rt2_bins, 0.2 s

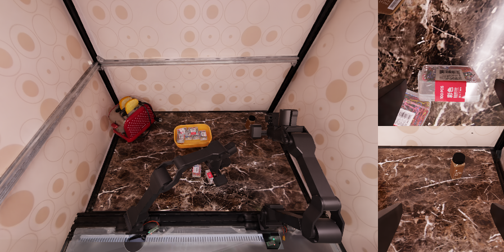R 350 -312 284, 76 -2 -65, -1 -100 1, 86. L 222 -69 67, 1 -2 -100, -94 -34 0, 83. Camera -124 55 876, 64 0 -77, -1 -100 -1

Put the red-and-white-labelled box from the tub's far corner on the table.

0 128 128 128 128 128 128 1 128 128 138 128 128 128 9
